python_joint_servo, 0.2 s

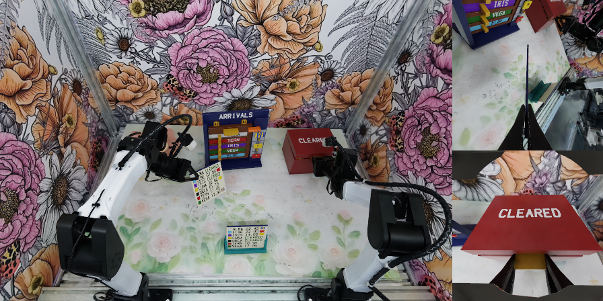R joints -6 99 50 20 -9 -5, 473 -331 120, 87 5 -49, 7 -100 1, 44. L joints -9 90 82 -63 42 10, 312 143 227, 14 -69 -71, -50 -67 55, 3. Camera -140 58 887, 65 -2 -76, -1 -100 2
right.servo_j([-0.109, 1.727, 0.865, 0.346, -0.149, -0.095])
right.gripper.move(0.044)
left.servo_j([-0.150, 1.563, 1.435, -1.108, 0.725, 0.182])
left.gripper.move(0.003)

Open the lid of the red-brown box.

right.servo_j([-0.096, 1.708, 0.988, 0.304, -0.144, -0.074])
right.gripper.move(0.042)
left.gripper.move(0.000)
